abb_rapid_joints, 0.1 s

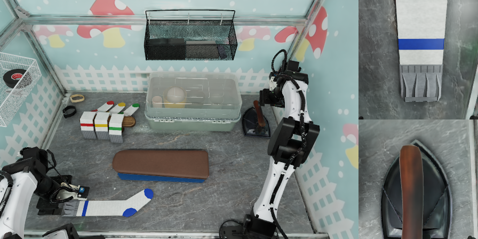R joints -21 128 126 -66 -6 -12, 492 -479 164, 38 -6 -92, -15 -99 0, 66. L joints 18 63 44 -72 2 112, 144 343 96, 0 -5 -100, -100 6 0, 83. Camera -114 -30 871, 61 -6 -79, -7 -100 2
T_ROB_R: MoveAbsJ [-21.4,128.1,125.8,-65.6,-5.8,-12.4], vmax, fine, tool0;
T_ROB_R: g_MoveTo 66.4;
T_ROB_L: MoveAbsJ [17.9,62.7,43.8,-71.7,2.4,112.2], vmax, fine, tool0;
T_ROB_L: g_MoveTo 83.0;

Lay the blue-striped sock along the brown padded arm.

T_ROB_R: g_MoveTo 66.3;
T_ROB_L: MoveAbsJ [18.3,62.9,43.8,-72.4,3.4,112.3], vmax, fine, tool0;
T_ROB_L: g_MoveTo 83.4;
